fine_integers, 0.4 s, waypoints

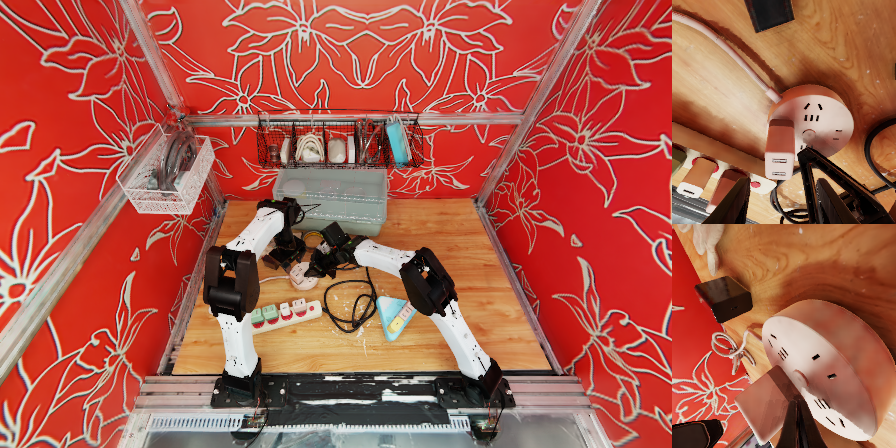R 345 169 51, -8 74 -66, -20 -66 -72, 0. L 345 212 108, -9 -8 -99, 77 -64 -2, 48. Camera -128 63 883, 64 1 -77, 0 -100 -1
34514,16916,5093,-22971,1941,1997,0,34507,21249,10771,28120,13127,-1815,4758

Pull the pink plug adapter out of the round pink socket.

34053,15858,1725,-23504,2442,2213,0,33727,20862,7843,28129,12719,-2144,4676
